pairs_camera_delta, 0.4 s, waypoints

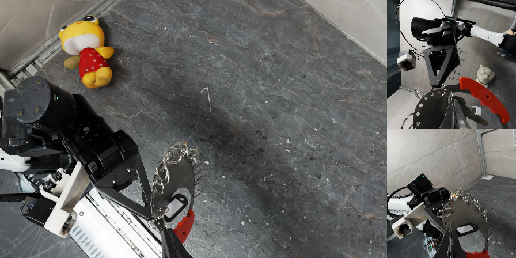R -27 129 356, -33 -86 39, 90 -15 42, 1. L -61 100 400, 66 68 -33, -7 49 87, 2. Camera 750, 0 -26 -97

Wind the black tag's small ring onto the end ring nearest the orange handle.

R: position x=+0 y=+1 z=+5 rotation rx=-0.9 ry=+0.6 rz=-0.2 grip=-1 | L: position x=-3 y=+1 z=+8 rotation rx=+0.1 ry=+0.8 rz=-0.1 grip=-2
